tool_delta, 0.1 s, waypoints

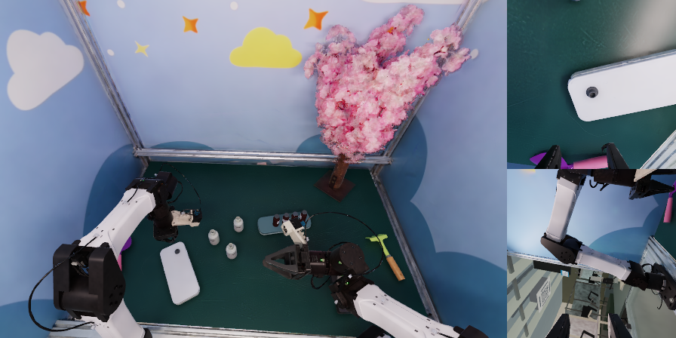R 38 581 228, -99 -12 -1, -12 98 13, 32. L -280 726 375, -3 100 -1, 28 -1 -96, 39. Camera 860, 0 73 68, 100 0 0

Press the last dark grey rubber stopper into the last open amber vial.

R500500500500501500501 L500507554503504501501
